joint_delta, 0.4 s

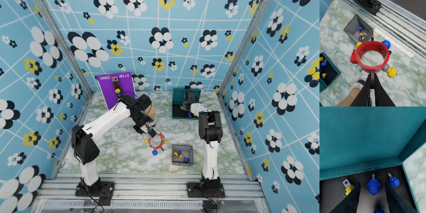R joints 6 130 94 -16 12 15, 569 -279 37, 61 -14 -78, -22 -97 0, 52. L joints -39 109 106 -80 28 101, 247 5 192, -23 -42 -88, -64 74 -18, 8. Camera -110 -53 880, 63 1 -78, 1 -100 0

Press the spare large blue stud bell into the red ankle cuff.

R497501492503491497497 L500500500500500500492
